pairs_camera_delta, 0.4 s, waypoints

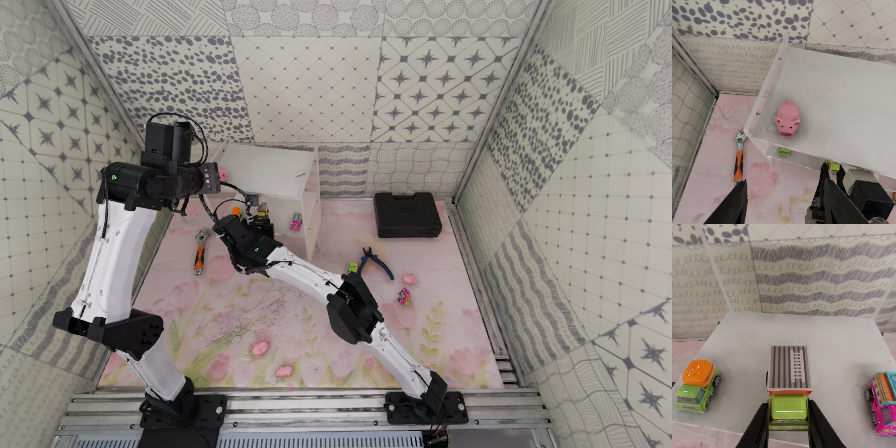R -221 -14 888, 0 -50 86, 100 4 2, 28. L -313 -111 709, -7 -21 98, 100 -7 6, 55. Camera 903, 1 -63 -77

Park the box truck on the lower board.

R: position x=-5 y=+0 z=+39 rotation rx=-0.4 ry=+0.5 rz=-1.0 grip=-11 | L: position x=+0 y=+0 z=+0
